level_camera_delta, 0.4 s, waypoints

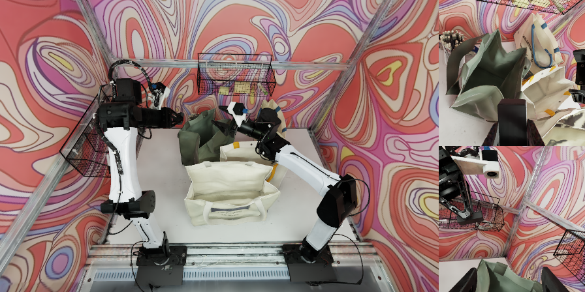R 2 454 516, -91 -13 40, 42 -32 85, 64. L -148 453 489, 57 59 57, 82 -43 -38, 25. Camera 886, 1 78 63, 100 -1 0

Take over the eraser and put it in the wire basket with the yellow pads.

R480494494513482495507 L536488516501507485495
